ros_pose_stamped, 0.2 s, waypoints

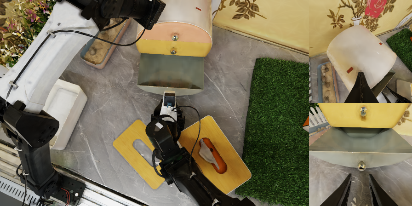R 370 55 55, 86 27 -43, 31 -95 1, 40. L 538 158 266, 63 -31 -72, -40 -92 5, 0. Camera 162 13 742, 27 12 -96, 37 -93 -1
right_pose: {position: {x: 0.3697, y: 0.0554, z: 0.0549}, orientation: {x: -0.834, y: -0.134, z: -0.529, w: 0.077}}
right_gripper: {position: 0.0399}
left_pose: {position: {x: 0.5379, y: 0.1581, z: 0.2659}, orientation: {x: 0.909, y: -0.179, z: 0.364, w: 0.100}}
left_gripper: {position: 0.0000}

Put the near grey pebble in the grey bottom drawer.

right_pose: {position: {x: 0.3529, y: 0.0487, z: 0.0546}, orientation: {x: -0.833, y: -0.128, z: -0.534, w: 0.073}}
left_pose: {position: {x: 0.5215, y: 0.1997, z: 0.2925}, orientation: {x: 0.916, y: -0.157, z: 0.361, w: 0.073}}
